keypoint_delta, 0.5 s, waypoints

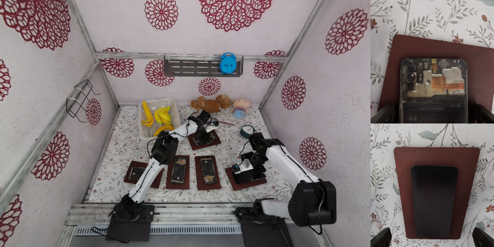R 355 781 326, -2 100 -3, -24 2 97, 91. L 161 854 589, 43 88 19, 43 -2 -90, 92. Camera 876, 2 77 64, 100 -2 0

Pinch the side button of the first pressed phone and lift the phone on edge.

R500500500501500496497499504 L500500501474501552525499447
